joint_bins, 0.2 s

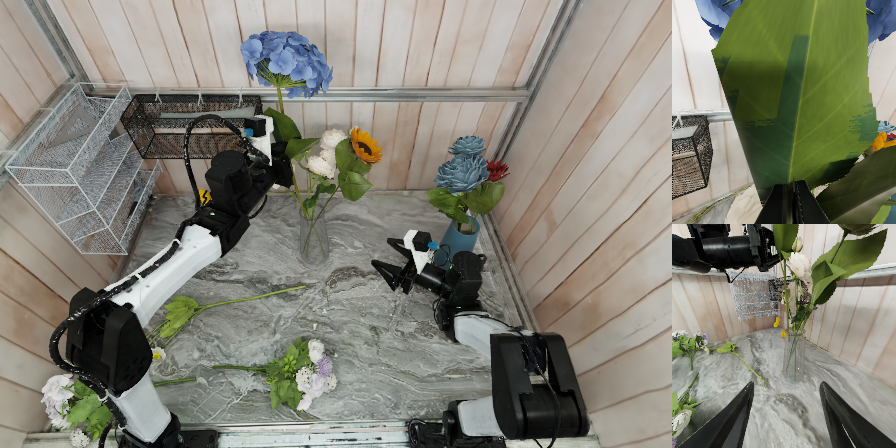R joints 1 81 28 53 -55 0, 345 -168 226, 58 82 -1, 82 -58 -2, 70. L joints -27 102 90 17 3 -7, 505 39 412, 86 -50 8, -50 -86 12, 5. Camera -117 -42 901, 63 -2 -77, -3 -100 0

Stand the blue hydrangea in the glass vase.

128 128 128 128 128 128 191 127 136 127 127 129 129 0
